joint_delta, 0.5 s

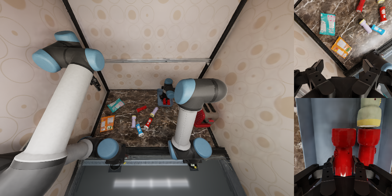R joints -178 -66 113 -137 -90 5, 536 -156 46, 0 -1 -100, -6 -100 1, 34. L joints -188 -113 93 -70 -90 33, 319 396 468, 0 0 -100, -65 -76 0, 85. Camera -127 56 884, 64 -1 -77, -1 -100 0

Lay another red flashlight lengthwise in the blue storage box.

R481509518473500480471
